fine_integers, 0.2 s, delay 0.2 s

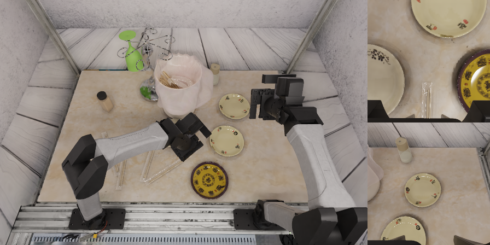R 337 -299 227, 73 2 -69, 2 -100 0, 74. L 233 -11 73, 20 -30 -93, -81 -58 1, 40. Camera -82 -18 866, 51 0 -86, 0 -100 0
33701,-29934,22660,-28745,-316,-12416,7400,23293,-1078,7289,26038,-13385,4764,3966

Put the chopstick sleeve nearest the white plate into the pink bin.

33699,-29934,22656,-28746,-315,-12414,7400,23061,-642,5504,26154,-13736,4294,3996
